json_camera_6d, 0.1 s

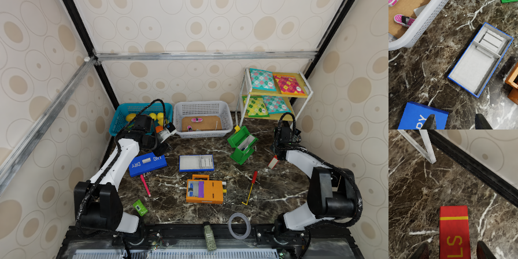R 470 102 907, 51 7 85, 69 56 -46, 48. L -125 81 823, 51 21 83, 59 62 -52, 37. Camera 875, 0 -64 -77
{"right": {"position": [0.470, 0.102, 0.907], "rotation": [0.511, -0.827, -0.236, 0.689, 0.558, -0.463], "gripper": 0.048}, "left": {"position": [-0.125, 0.081, 0.823], "rotation": [0.626, -0.756, -0.190, 0.591, 0.619, -0.518], "gripper": 0.037}}

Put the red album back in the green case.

{"right": {"position": [0.471, 0.111, 0.919], "rotation": [0.509, -0.832, -0.222, 0.702, 0.550, -0.453], "gripper": 0.048}, "left": {"position": [-0.125, 0.081, 0.823], "rotation": [0.627, -0.756, -0.190, 0.590, 0.619, -0.518], "gripper": 0.037}}
